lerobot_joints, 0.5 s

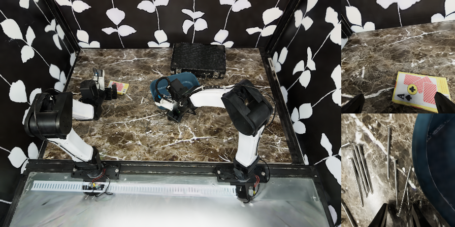R joints 44 106 61 -25 -10 -21, 265 -7 18, 14 38 -91, 91 -41 -3, 29. L joints 4 92 25 45 1 9, 403 324 81, 92 4 -40, -1 -99 -12, 95. Camera -193 -35 842, 50 3 -87, 3 -100 -2
{"right_j1.pos": 44.1, "right_j2.pos": 105.6, "right_j3.pos": 61.0, "right_j4.pos": -24.7, "right_j5.pos": -9.9, "right_j6.pos": -20.8, "right_grip.pos": 31, "left_j1.pos": 3.9, "left_j2.pos": 92.0, "left_j3.pos": 25.1, "left_j4.pos": 44.6, "left_j5.pos": 1.0, "left_j6.pos": 8.9, "left_grip.pos": 100}

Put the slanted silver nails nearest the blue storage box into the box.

{"right_j1.pos": 44.1, "right_j2.pos": 106.5, "right_j3.pos": 59.9, "right_j4.pos": -21.6, "right_j5.pos": -8.6, "right_j6.pos": -20.3, "right_grip.pos": 32, "left_j1.pos": 3.9, "left_j2.pos": 92.0, "left_j3.pos": 25.1, "left_j4.pos": 44.6, "left_j5.pos": 1.0, "left_j6.pos": 8.9, "left_grip.pos": 100}
